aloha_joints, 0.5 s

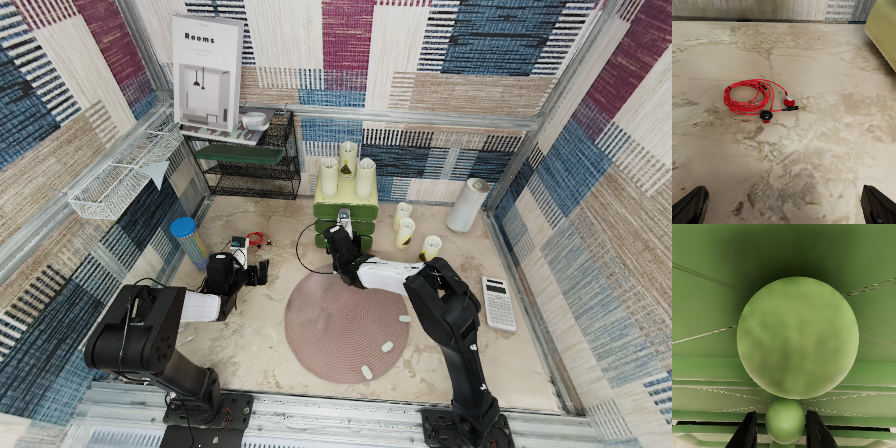R joints 42 123 81 16 39 16, 489 9 118, 93 3 -36, 3 -100 1, 32. L joints 0 88 24 37 6 0, 386 294 65, 87 -9 -48, -7 -100 5, 92. Camera -99 6 817, 66 3 -75, 7 -100 1
[0.008, 1.540, 0.416, 0.643, 0.101, 0.006, 0.99, 0.738, 2.154, 1.417, 0.287, 0.673, 0.287, 0.34]

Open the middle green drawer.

[0.008, 1.540, 0.416, 0.643, 0.101, 0.006, 0.99, 0.775, 2.081, 1.308, 0.313, 0.733, 0.324, 0.17]
